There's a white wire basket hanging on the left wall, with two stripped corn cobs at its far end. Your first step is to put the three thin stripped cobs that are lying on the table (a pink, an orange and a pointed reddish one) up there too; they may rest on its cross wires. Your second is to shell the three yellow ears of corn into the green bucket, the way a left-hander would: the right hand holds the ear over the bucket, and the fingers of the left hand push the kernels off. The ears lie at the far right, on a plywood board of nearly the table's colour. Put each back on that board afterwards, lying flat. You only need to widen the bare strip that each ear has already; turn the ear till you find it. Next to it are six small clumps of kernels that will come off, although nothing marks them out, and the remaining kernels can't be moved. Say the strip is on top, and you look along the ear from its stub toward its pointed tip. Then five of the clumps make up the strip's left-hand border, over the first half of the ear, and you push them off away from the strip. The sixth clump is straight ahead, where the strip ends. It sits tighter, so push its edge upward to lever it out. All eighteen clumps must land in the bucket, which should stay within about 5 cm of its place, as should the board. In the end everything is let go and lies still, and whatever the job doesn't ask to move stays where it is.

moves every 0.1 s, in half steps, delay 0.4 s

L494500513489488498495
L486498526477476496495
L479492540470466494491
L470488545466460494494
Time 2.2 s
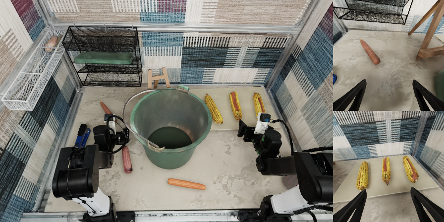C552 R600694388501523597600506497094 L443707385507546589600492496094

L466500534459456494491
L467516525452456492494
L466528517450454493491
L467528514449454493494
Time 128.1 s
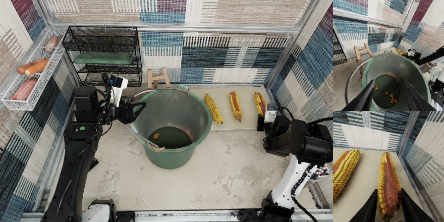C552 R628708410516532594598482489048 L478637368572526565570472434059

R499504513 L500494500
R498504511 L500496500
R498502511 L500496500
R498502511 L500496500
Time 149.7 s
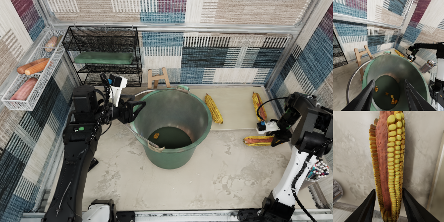C552 R629717376479596481496519598057 L478635367572524565569474432059

hold
hold
R501488502
R503480503
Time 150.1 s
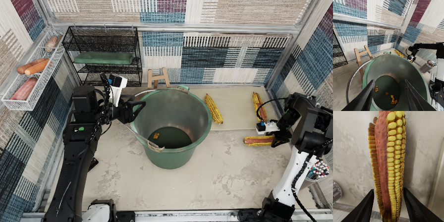C552 R629717376479596481496518598063 L478635367572524565569474432059

R507456506500500500506
R510432509500500500506
R510422509500508496506
R507424502497514492500
R497442492497538482500
R492450495501558468500
R486454497508574459500
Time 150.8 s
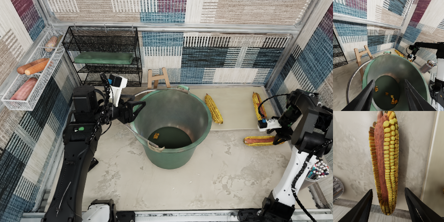C552 R630712379480597484496516599069 L478635367572524565569474432059

R483456511514580452500
R484462521522584449500
R490468525526588450500
R491470522531590450500
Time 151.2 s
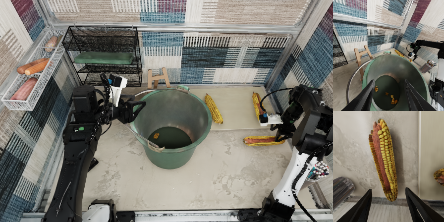C552 R629706378484598485514517597071 L478635367572524565569474432059

R492468524536590453500
R494464524542590452500
R495464525549590454500
R494464524554590455500
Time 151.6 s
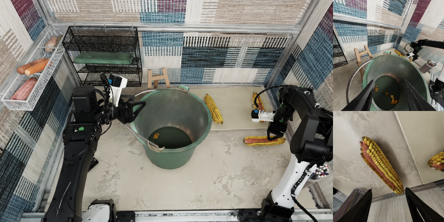C552 R623702378502600493550506586071 L478635367572524565569474432059

R494462524559590457500
R496462525563588457500
R498460522566586460500
R499460522573584460500
